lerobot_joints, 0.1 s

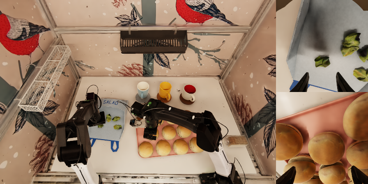R joints 51 126 108 -76 5 -22, 267 4 88, 1 -10 -99, 96 -28 4, 92. L joints 2 108 73 -48 1 -7, 365 315 50, 10 0 -100, 14 -99 1, 49. Camera -74 108 897, 61 -5 -79, -10 -99 -1
{"right_j1.pos": 51.3, "right_j2.pos": 125.6, "right_j3.pos": 108.1, "right_j4.pos": -76.1, "right_j5.pos": 5.0, "right_j6.pos": -22.3, "right_grip.pos": 100, "left_j1.pos": 1.5, "left_j2.pos": 108.0, "left_j3.pos": 72.7, "left_j4.pos": -47.7, "left_j5.pos": 0.8, "left_j6.pos": -6.7, "left_grip.pos": 53}

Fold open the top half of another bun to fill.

{"right_j1.pos": 50.5, "right_j2.pos": 128.0, "right_j3.pos": 111.3, "right_j4.pos": -77.9, "right_j5.pos": 5.2, "right_j6.pos": -24.1, "right_grip.pos": 100, "left_j1.pos": 1.5, "left_j2.pos": 108.0, "left_j3.pos": 72.7, "left_j4.pos": -47.7, "left_j5.pos": 0.8, "left_j6.pos": -6.7, "left_grip.pos": 52}
